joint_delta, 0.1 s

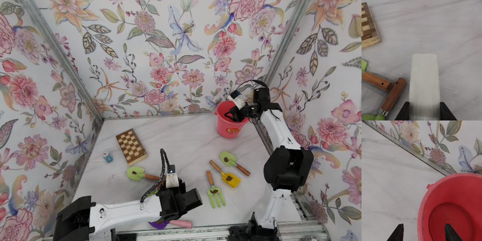R joints -9 113 109 -46 -38 -35, 514 -285 242, 60 53 -59, 65 -76 -2, 46. L joints -74 93 60 -42 -53 -69, 215 34 129, 82 6 -57, 6 -100 -1, 33. Camera -58 -13 822, 68 -1 -73, -5 -100 -3

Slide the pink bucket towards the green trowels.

R519503437572516512501 L500500500500500500467
